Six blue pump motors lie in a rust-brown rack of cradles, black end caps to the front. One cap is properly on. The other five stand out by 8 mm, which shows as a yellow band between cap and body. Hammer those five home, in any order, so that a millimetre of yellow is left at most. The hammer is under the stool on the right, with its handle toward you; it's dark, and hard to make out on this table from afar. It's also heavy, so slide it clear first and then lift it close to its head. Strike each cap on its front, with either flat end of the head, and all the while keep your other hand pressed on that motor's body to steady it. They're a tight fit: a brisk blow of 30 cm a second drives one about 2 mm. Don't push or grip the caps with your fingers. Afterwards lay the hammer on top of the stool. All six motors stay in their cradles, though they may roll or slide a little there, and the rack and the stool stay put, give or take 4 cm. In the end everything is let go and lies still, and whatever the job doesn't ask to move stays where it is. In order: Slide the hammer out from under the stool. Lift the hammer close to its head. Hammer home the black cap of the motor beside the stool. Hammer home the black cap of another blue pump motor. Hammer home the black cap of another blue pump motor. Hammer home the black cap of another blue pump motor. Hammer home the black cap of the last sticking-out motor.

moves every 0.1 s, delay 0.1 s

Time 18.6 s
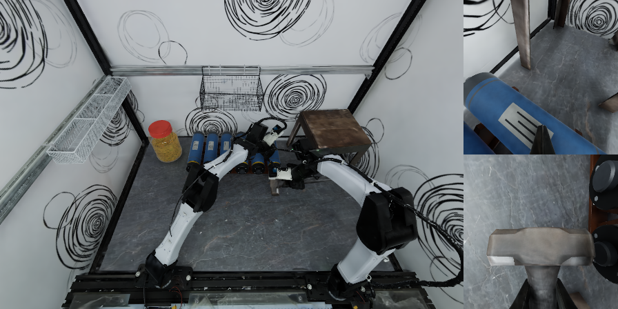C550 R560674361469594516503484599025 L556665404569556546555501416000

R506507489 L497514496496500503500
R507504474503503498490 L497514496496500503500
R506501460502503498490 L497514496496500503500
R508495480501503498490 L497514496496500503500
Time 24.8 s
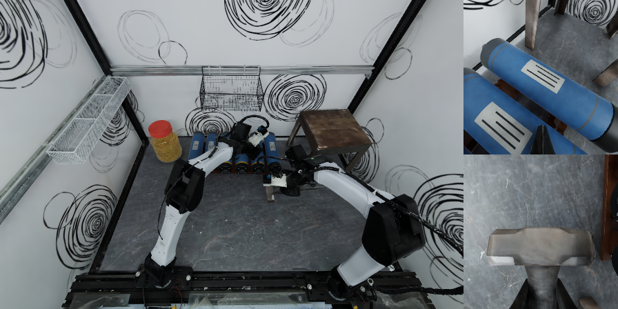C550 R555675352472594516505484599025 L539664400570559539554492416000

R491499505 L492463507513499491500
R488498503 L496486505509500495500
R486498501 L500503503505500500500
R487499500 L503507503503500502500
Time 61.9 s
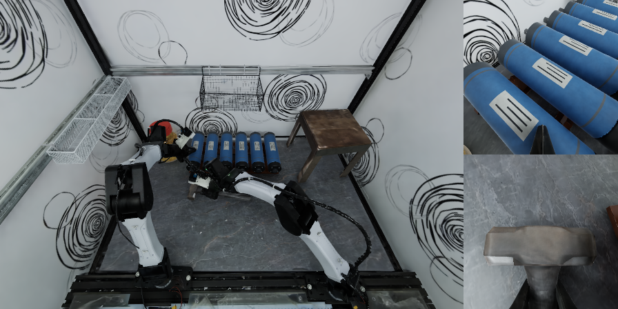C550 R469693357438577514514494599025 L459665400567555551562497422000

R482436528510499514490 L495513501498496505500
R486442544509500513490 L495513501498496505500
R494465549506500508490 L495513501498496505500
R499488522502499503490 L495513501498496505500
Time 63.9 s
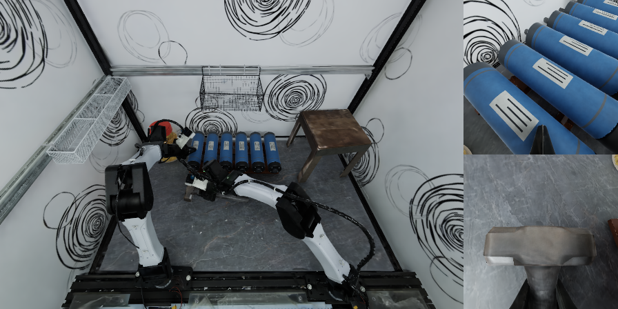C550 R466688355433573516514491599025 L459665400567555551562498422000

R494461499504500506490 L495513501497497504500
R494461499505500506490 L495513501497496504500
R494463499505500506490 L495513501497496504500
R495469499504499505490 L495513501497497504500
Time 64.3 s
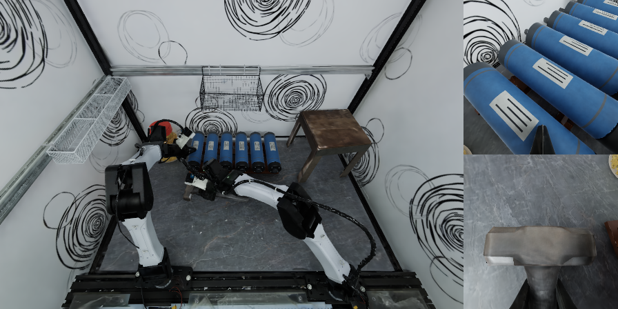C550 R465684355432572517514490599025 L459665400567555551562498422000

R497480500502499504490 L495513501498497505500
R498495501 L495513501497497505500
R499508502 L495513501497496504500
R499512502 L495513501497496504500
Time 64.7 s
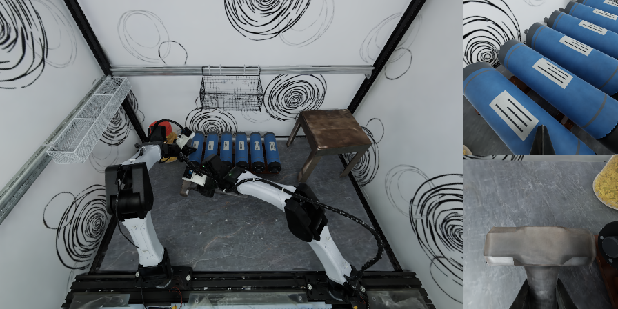C550 R464675354429568519514487598025 L459665400567555551562498422000

R499512502 L495513501497496504500
R499511502 L495513501498497505500
R499511501 L495513501498497505500
R499511501 L495513501497497504500
R499511501 L495513501497496504500
R499511501 L495513501497496504500
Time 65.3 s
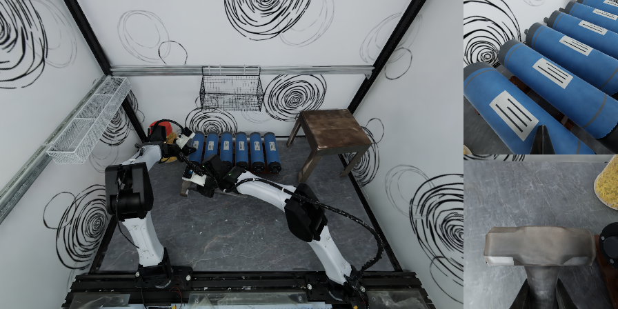C550 R464675354429568518514488598025 L459665400567555551562498422000

R499509501 L495513501497496504500
R499506501 L495513501498497505500
R498500501 L495513501498497505500
R498496501 L495513501497497504500
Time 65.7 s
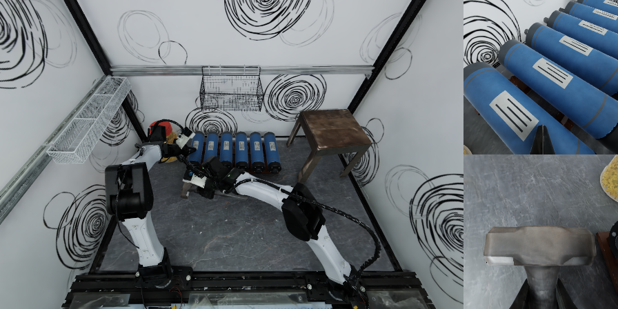C550 R464679354430569517513489599025 L459665400567555551562498422000

R499494502 L495513501497496504500
R499494502 L495513501497496504500
R499494502 L495513501497496504500
R498494501 L495513501498497505500
R498494501 L495513501498497505500
R498494502 L495513501497497504500
R499494502 L495513501497496504500
R518481503502505501490 L495492501500498501500
R538469504501510502490 L495472501502499498500
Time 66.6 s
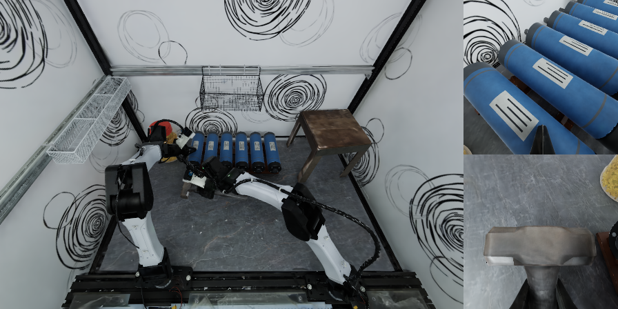C550 R464679354430569517513489599025 L459665400567555551562498422000

R556457505501514502490 L492455494504496496540
R567441509503517503490 L490439486506494494540
R547442512506514504490 L491440489509495496540
R538444511507512505490 L488439489512493497540
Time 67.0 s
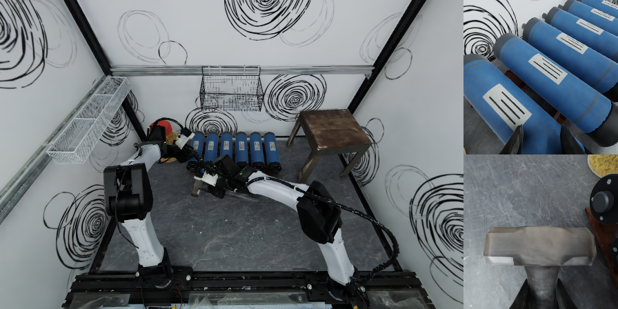C550 R479673355433571521524493597025 L459665396566557548564490424044

R534456505506511504490 L489438490516493497540
R537470497503510501490 L489439486517492498527
R531484495501508499490 L491437495519494498511
R535484499500509498490 L490435498521494499500
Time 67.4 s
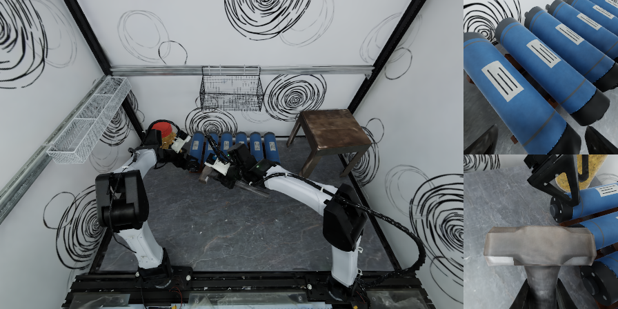C550 R488658358431566531533490594025 L456664389562560550570485430091

R539480502501510499490 L489437497521493499500
R547475502501512499490 L488440491520492499500
R541477502502511499490 L490439496521494499500
R540474502503511499490 L490438497522494500500
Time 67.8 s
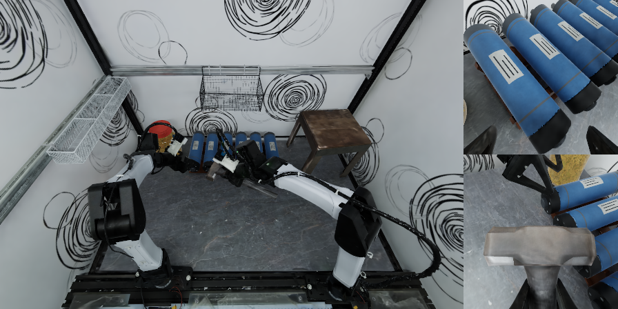C550 R497653359434566535540492591025 L453662384558561555576486436093

R539475501503511500490 L489439496521493500500
R543477499501511499490 L488441491521491500500
R536486497500509498490 L490440496521493500500
R537486498500510498490 L493441503521496500500
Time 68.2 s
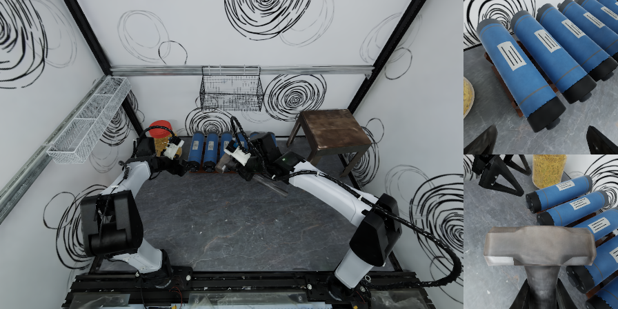C550 R506644361436564542547491588025 L451660378552561559581487442093

R539485500501511498490 L496444509521499500500
R544482500500512498490 L497447510520500500500
R537486500501510498490 L498447509520501500500
R538484501501511498490 L498447509520501499500
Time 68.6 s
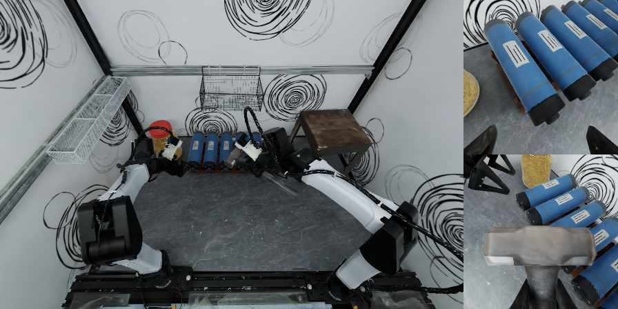C550 R516637361438564546554492584025 L450659378550561561582488445093

R538482501501511498490 L498447509521501499500
R542479501501512498490 L500449509520501499500
R533481500502510498490 L502456507517502500500
R535474503503510499490 L503470505512503500500
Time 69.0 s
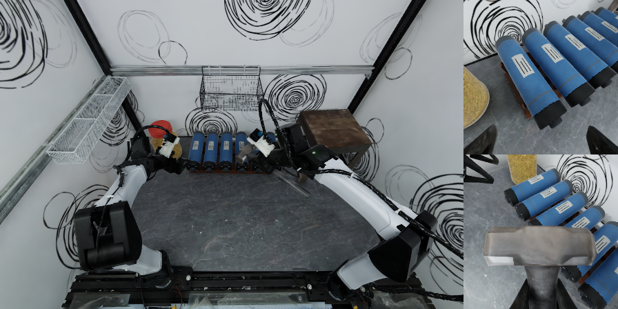C550 R526634362443566550561493579025 L449652379549555568583494445093

R537468505504511500490 L502483504507502500500
R542464507505512501490 L501492504503501500500
R532471504505510500490 L500496502
R534474505504510500490 L499498501
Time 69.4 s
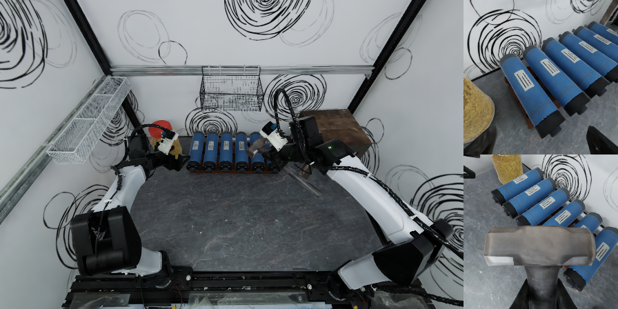C550 R537627364448565555568493573025 L450647380551549571582498443093

R535478508503511500490
R538482509502511500490
R543484514502514500490
R546486517502515500490
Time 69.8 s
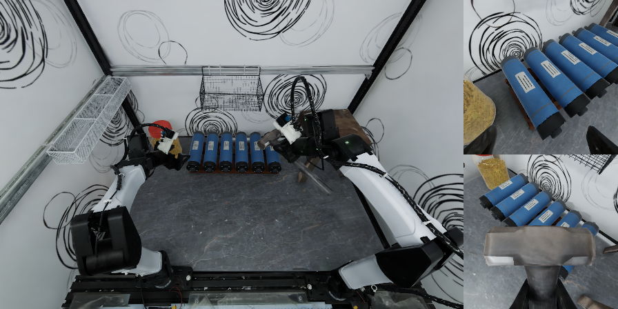C550 R547621367453564560575493566025 L450646380551549571582498442093

R543486518502515500490
R541490521503514500490 L499502500
R540495525502515500490
R538502528501515500490 L500502500
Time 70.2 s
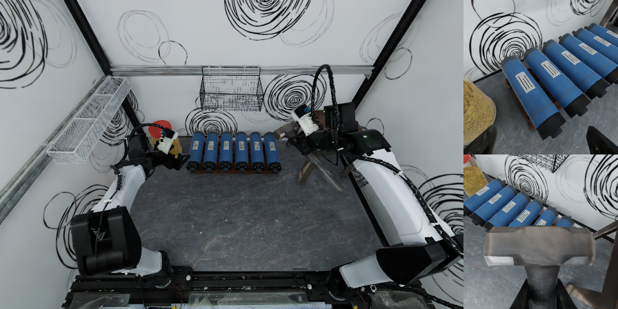C550 R560616372461563567584494554025 L450646380551549571582498442093

R540506531500515500490 L500503499
R541510535500516499490 L500503499
R541513537499516499490 L500503499
R542512538500517499490 L500502500
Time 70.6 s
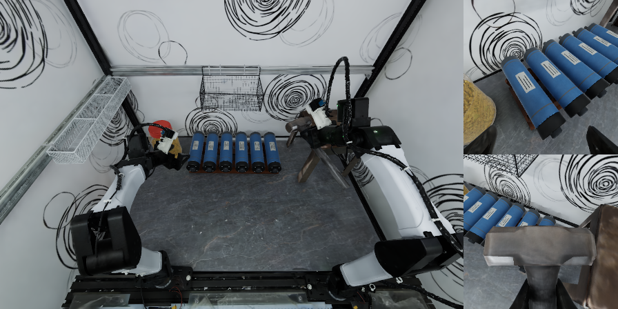C550 R571615378468562572590496543025 L450646380551549571582498443093

R543509538501517499490
R542507537502517499490
R544504537503517498490
R545503538503518498490
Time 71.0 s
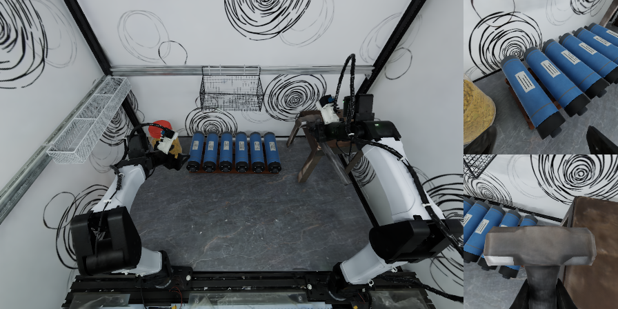C550 R583618386478563574595499530025 L450646380551549571582498443093

R545502538503517498490
R547503538503518498490
R548505536502518498490
R547507533501518498490
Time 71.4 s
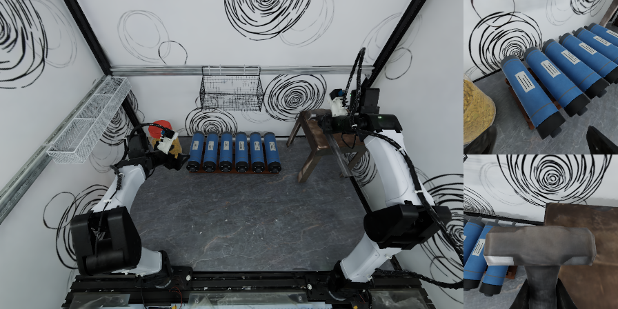C550 R594617395487562578599500516025 L450646380551549571582498443093

R548508532500519498490
R549509531500519498490
R548510530499519498490
R548516529498519498490
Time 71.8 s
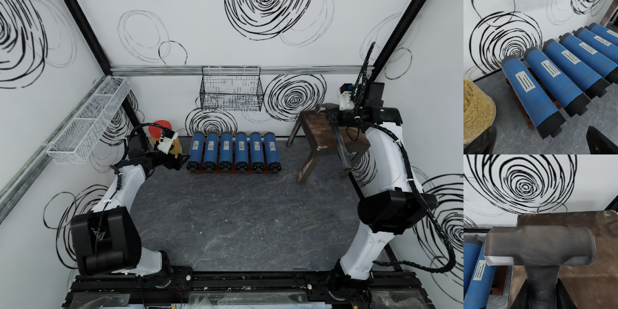C550 R605617405497561579600502502025 L449646380551549571582498443093

R548522528497519498490
R537521519497515497490
R528527512495511497490
R519530507494509497490
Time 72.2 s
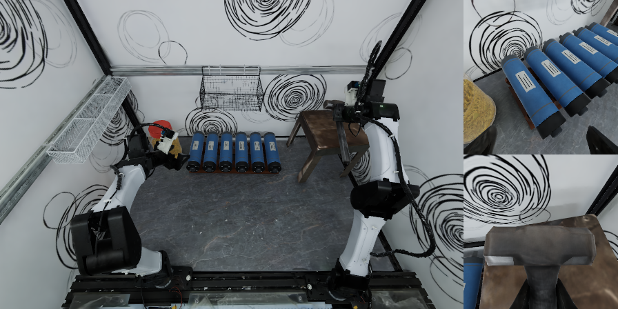C550 R615620413506562578599503490025 L449646380551549571582498443093

R515531507494507497490
R512534510495506496490
R512542512494505496490
R512547512493505496490
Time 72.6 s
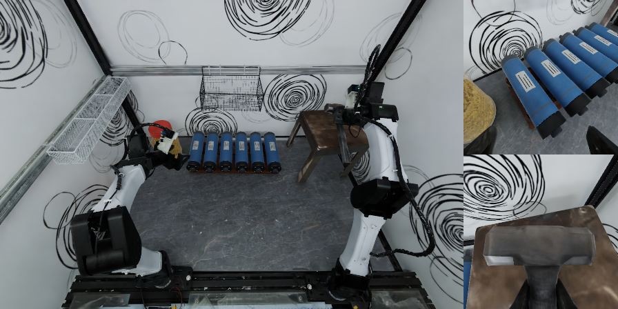C550 R617625412507565576599504488025 L449646380551549571582498443093

R512535511496505496490
R512522511499505495490
R512517511500505495538
R512516511500505495538
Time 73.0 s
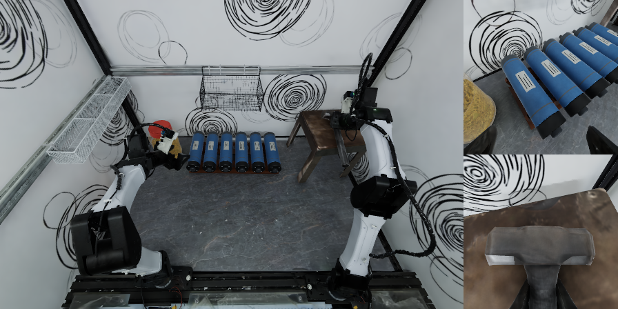C550 R617631413507568573599504487028 L449646380551549571582498443093

R511520507497505495531
R508555492482505499500
R506583488473505501500
R505589488470504502500
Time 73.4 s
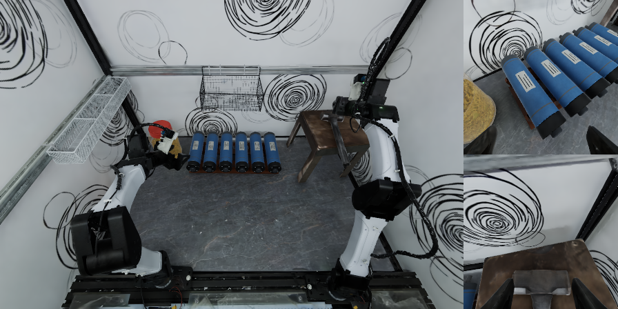C550 R619613419510547588599502487062 L449646380551549571582498443093

R503582488472503503500
R498550477478501503531
R493519465483500502531
R490503457484499502517
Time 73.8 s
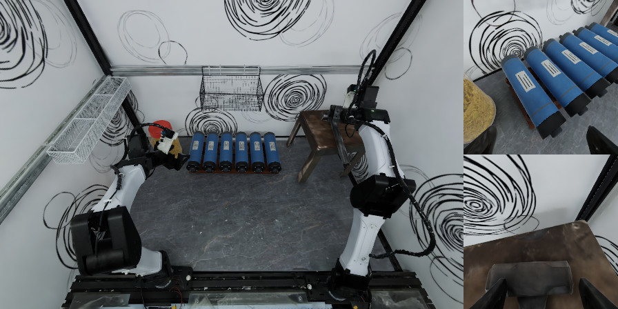C550 R621625419515557581598500482084 L449646380551549571582498443093

R489501458485498503500
R489491459489498502500
R489479461493498502500
R489472462495498501500
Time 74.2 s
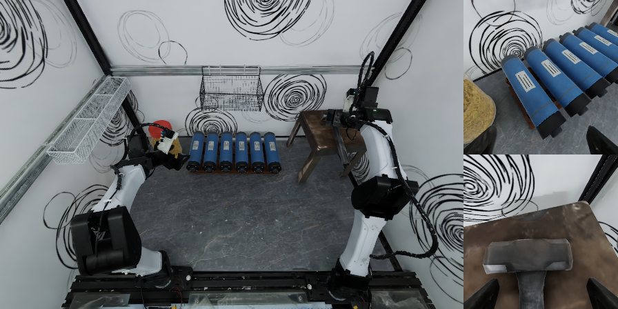C550 R620628413514565575598500482093 L449646380551549571582498443093

R490473465496499501500
R491478469496499501500
R492483470495499501500
R492484471495499501500
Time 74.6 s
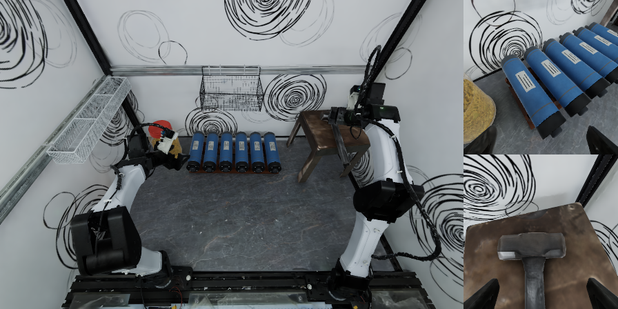C550 R619622409514564575598499482093 L449646380551549571582498443093

R493483472496499501500
R493482472496499501500
R492481471496499501500
R493482473497499501500
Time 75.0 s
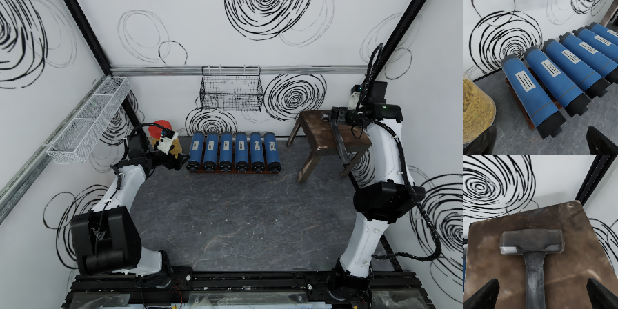C550 R619621407514565575598499482093 L449646380551549571582498443093

R493487475496499501500
R493490477496499501500
R494492478496499501500
R494491479496499501500
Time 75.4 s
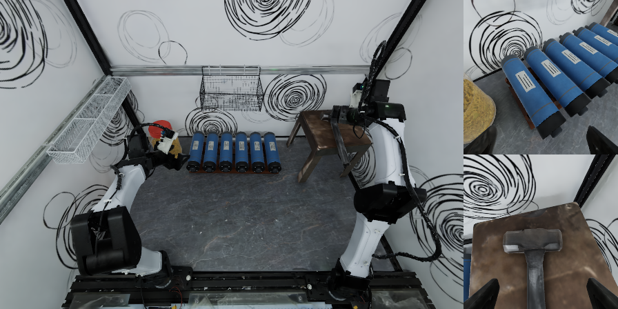C550 R619619406514565575598499482093 L449646380551549571582498443093

R494491479496499501500
R495492480497499501500
R495495485497499501500
R497501490497499501500
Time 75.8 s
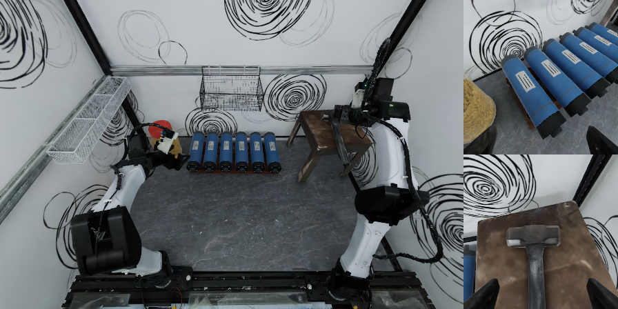C550 R618615403514565575598499482093 L449646380551549571582498443093

R498510497496499501500
R499513501496499501500
R500511503497499501500
R500509503
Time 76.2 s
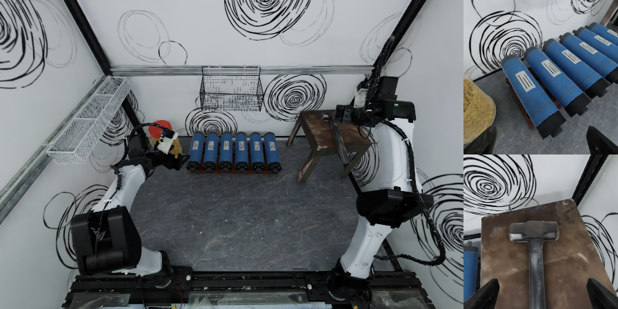C550 R618614400514566574598499483093 L449646380551549571582498443093

R500508504
R501507505
R501507505
R502505504
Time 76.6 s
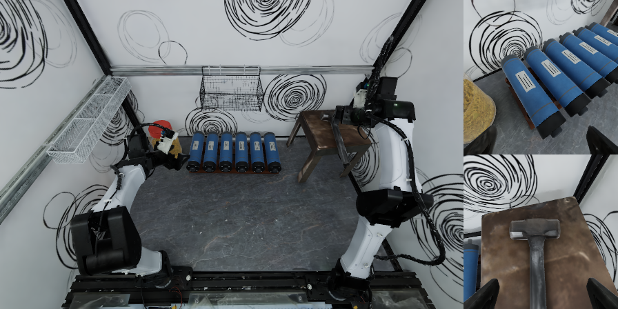C550 R617615400513567573599499483093 L449646380551549571582498443093

R501502503
R501498501
R501496500
R501496500
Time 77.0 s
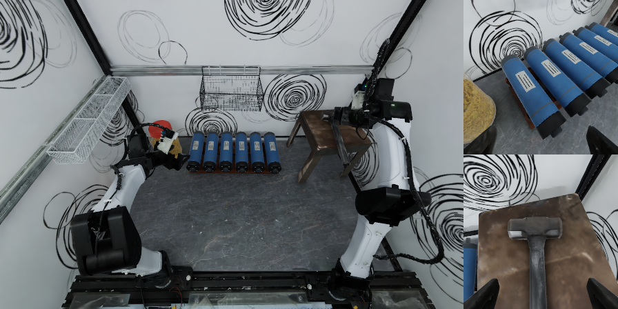C550 R617617401512568572599499484093 L449646380551549571582498443093

R501496500
R501496500
R501496500
R501496500
R500497500
R500498500
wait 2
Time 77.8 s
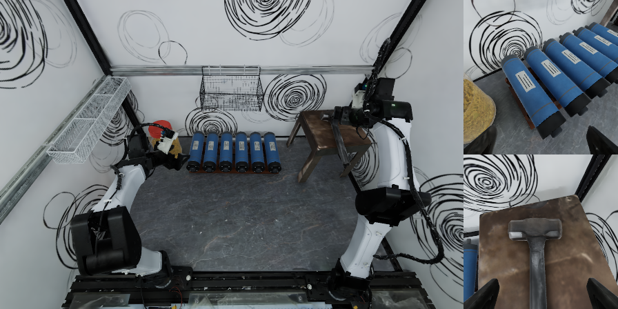C550 R617617401512568573599499484093 L449646380551549571582498443093

hold
hold
hold
hold
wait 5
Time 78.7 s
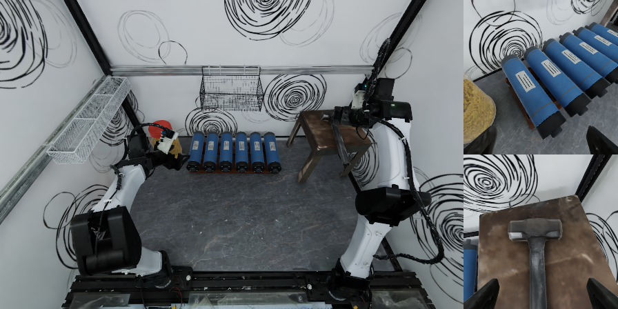C550 R617617401512568573599499484093 L449646380551549571582498443093

R500498499
R500497499
R499498499
